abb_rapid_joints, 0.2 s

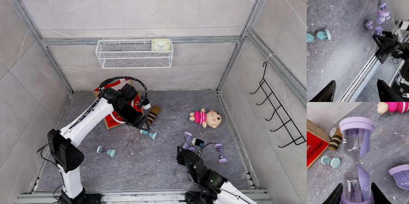R joints 43 29 8 -12 25 53, 215 -206 104, 84 19 -50, -12 -85 -52, 43. L joints -36 111 113 -79 34 -2, 278 -4 237, -18 -57 -81, -55 -62 56, 64. Camera -110 -51 897, 64 -1 -77, -2 -100 -1
T_ROB_R: MoveAbsJ [42.7,28.6,7.9,-12.4,25.4,52.8], vmax, fine, tool0;
T_ROB_R: g_MoveTo 42.7;
T_ROB_L: MoveAbsJ [-35.7,110.7,112.6,-78.5,33.7,-1.9], vmax, fine, tool0;
T_ROB_L: g_MoveTo 64.2;

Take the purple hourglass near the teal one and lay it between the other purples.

T_ROB_R: MoveAbsJ [23.8,26.0,14.9,-31.6,4.8,33.4], vmax, fine, tool0;
T_ROB_R: g_MoveTo 0.0;
T_ROB_L: MoveAbsJ [-32.5,103.8,104.0,-76.8,28.0,-3.8], vmax, fine, tool0;
T_ROB_L: g_MoveTo 63.8;
